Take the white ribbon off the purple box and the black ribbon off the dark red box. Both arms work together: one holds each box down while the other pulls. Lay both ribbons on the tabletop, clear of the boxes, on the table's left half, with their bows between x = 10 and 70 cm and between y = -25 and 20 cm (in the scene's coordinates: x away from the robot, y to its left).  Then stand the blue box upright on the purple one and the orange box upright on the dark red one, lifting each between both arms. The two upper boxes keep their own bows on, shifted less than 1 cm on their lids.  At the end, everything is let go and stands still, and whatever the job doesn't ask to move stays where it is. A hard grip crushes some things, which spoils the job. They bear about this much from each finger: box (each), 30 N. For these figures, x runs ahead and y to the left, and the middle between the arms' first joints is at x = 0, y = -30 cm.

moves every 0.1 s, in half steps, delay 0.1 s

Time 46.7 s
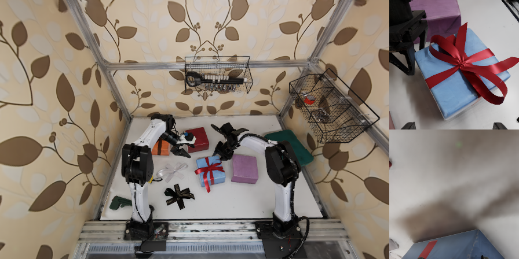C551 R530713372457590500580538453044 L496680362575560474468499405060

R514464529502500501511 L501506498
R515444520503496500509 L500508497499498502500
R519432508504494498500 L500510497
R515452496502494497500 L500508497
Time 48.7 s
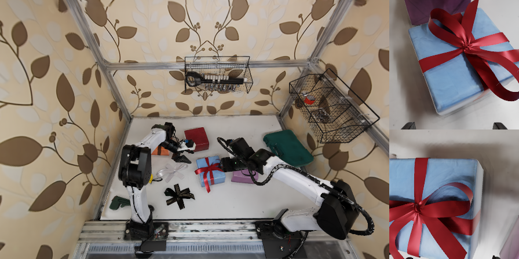C551 R537690346462586534591529530060 L495693361577561480478496403060

R503504482550468489500 L501490506505494496500
R502506487546470491500 L500490503505494496500
R500504497540478492500 L502486504505496496500
R498502503536482494500 L502484501505496496500
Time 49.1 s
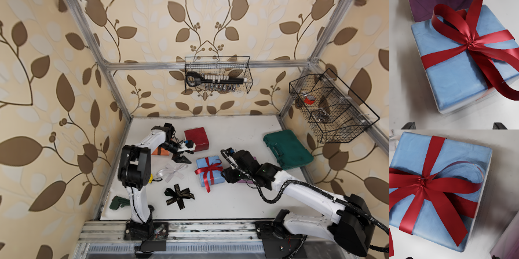C551 R538692339459581542585517549060 L495695361577561482480497402060

R497500505532484496500 L502482501505496496500
R498500503530486496500 L503482500505496496500
R498498503527488497500 L502480501505496496500
R497498505522490496500 L502478501505498496500
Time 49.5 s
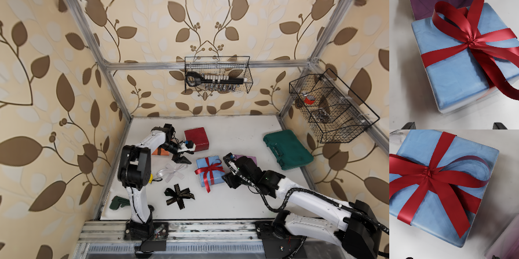C551 R538693337457577548581509558060 L495695361577561483481497402060

R497500505521490498500 L502480501505498496500
R498502503521490498500 L503484500
R498502503518494498500 L503490500
R497498508516496499500 L503496500
